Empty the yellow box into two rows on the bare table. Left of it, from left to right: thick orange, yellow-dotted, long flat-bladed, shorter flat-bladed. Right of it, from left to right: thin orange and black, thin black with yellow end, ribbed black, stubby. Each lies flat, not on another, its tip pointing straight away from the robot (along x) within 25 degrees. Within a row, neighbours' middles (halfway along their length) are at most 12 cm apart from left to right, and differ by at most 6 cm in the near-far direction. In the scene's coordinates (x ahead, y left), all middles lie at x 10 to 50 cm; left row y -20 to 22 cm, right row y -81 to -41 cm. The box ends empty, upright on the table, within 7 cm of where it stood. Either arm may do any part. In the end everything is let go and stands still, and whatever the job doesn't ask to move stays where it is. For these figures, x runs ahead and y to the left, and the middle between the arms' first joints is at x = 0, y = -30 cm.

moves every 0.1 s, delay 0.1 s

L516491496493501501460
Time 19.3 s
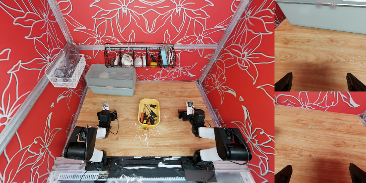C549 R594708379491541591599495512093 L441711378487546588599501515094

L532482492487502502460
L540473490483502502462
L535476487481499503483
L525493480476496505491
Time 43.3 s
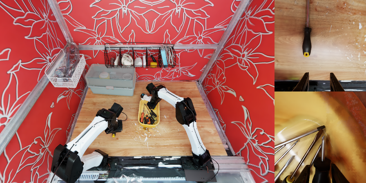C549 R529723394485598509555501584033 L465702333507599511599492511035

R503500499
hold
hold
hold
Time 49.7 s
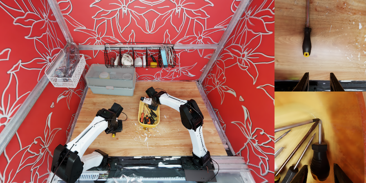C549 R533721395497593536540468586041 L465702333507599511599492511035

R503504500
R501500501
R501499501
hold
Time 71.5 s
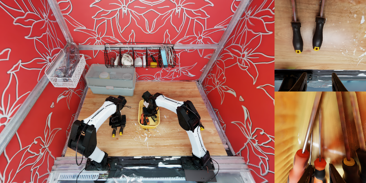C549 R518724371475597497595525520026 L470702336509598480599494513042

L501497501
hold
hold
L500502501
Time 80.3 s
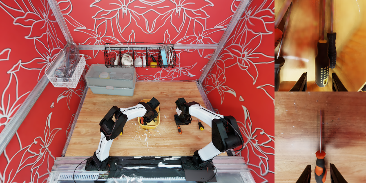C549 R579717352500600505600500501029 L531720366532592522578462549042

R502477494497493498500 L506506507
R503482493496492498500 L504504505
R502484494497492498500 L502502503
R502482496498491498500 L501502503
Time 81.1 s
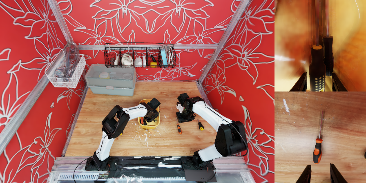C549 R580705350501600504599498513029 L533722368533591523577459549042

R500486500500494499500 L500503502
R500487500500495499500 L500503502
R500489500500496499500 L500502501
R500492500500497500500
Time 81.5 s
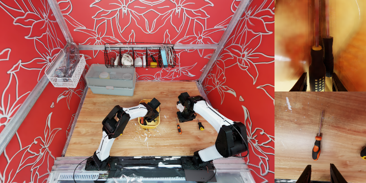C549 R581703350502600504598498517029 L533723368533591523577459549042

R499494500
R499495501
R499495501
R499496502
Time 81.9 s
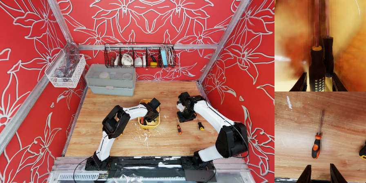C549 R581702350502600504598497518029 L533723368533591523577459549042

R499496502
R499497502
hold
hold
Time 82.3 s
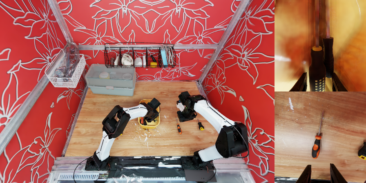C549 R581701350502600505598497520029 L533723368533591523577459549042

hold
hold
L500500500500500500460
L500500500500500500460
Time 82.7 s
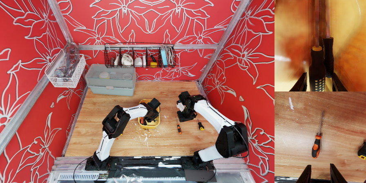C549 R581701350502600505598497520029 L533723368533591524577459549034

L500501500500500500475
L500500500500500500475
L500500500500500500475
hold
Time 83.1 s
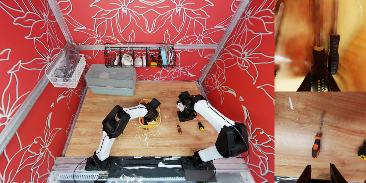C549 R581701350502600505598497520029 L533723368533591524577459549027

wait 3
L497486499
L495471498
L494466497
L495453496
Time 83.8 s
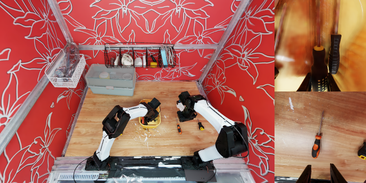C549 R581701350502600505598497520029 L532722368532592522578461549027

L494443495
L493437495
L493449495
L480460490
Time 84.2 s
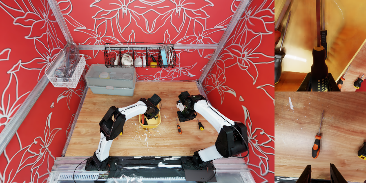C549 R581701350502600504598497520029 L532709368533591524577460549027

L467470486
L457473483
L451479482499504502490
L452487481498508503490
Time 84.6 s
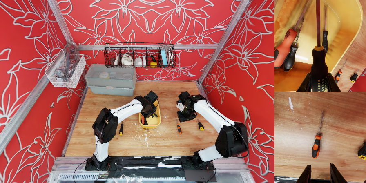C549 R581701350502600504598497520029 L524701366532591525576460550027

L452494479498511505490
L464498481498510504490
L465498480498512505490
L463496480498513505490
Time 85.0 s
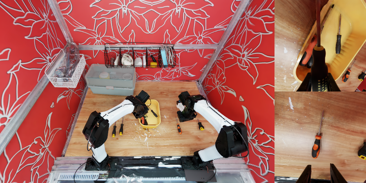C549 R581701350502600504598497520029 L510700362528593522581464547027

L456497479497514506490
L463496481498512505490
R490500506500497499500 L463497480498513506490
R480499512500495499500 L462498478497514506490
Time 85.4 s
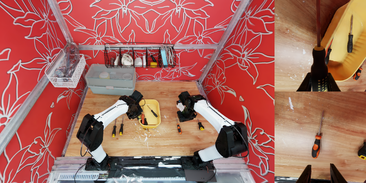C549 R580701350502600504598497520029 L499699359524595518586470541027

R472498516500492499500 L455499476497514507490
R478498511500495499500 L463499479497512505490
R477498512500495499500 L464499478497513506490
R474498514500494498500 L462500477497514506490
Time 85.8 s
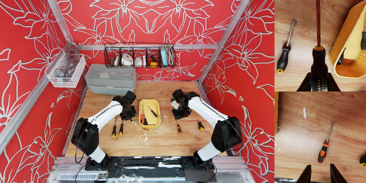C549 R572700355501600505596497528029 L488699356520597514591476534027

R468498518500492498500 L455501476496514507490
R476499512500494498500 L463499478497512506490
R477498511499494497500 L463499478497513506490
R476498512499494497500 L461501477497514507490
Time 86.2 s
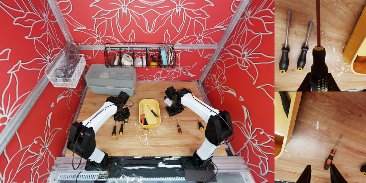C549 R562700361501600506593497536029 L477700353516598511595482526027

R469498517499492497500 L453502475496514508490
R477500510499494497500 L463501478497512507490
R478500510499493496500 L464505478497514507490
R477499510498492496500 L463511478497514508490
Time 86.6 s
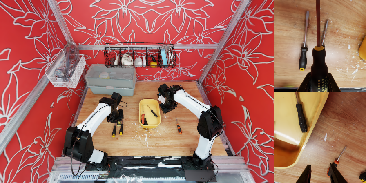C549 R552699368501600507590496543029 L465700349510599508598489518027

R470498516499491496500 L457516476496515509490
R477500510498492496500 L467512480497512507490
R479502508498491495500 L471516482498511505490
R478502508498491495500 L473522484499510504490
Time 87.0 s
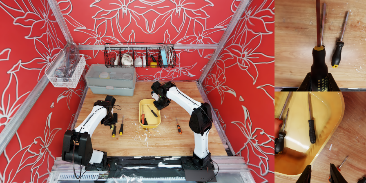C549 R542698374501600509587495549029 L454705345503600504599496509027

R474503512498490495500 L470527484499509503490
R479504508498491496500 L477522488500508502490
R488512502497493495500 L485520494502507501490
R496516498497496495500 L491518497503506500490
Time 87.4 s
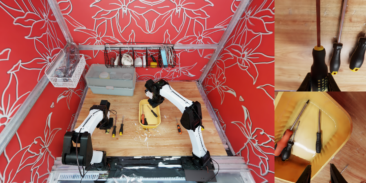C549 R533698379501600510583494556029 L446713341501600501600499505027

R498518498497497496500 L493518496502504500490
R497517499498497497500 L494516496502503500490
R496515500499497498500 L496514497501503500490
R495514500500497498500 L496513496
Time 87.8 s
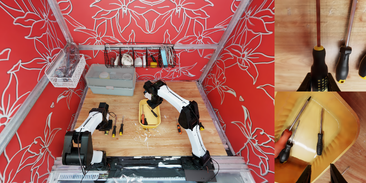C549 R532702379503600507581493558029 L444718341500600503600500503027

R495515500500497498500 L496512495
R496517499499497497500 L496512494
R497518499498498497500 L497512493
R498518499498498497500 L497511493
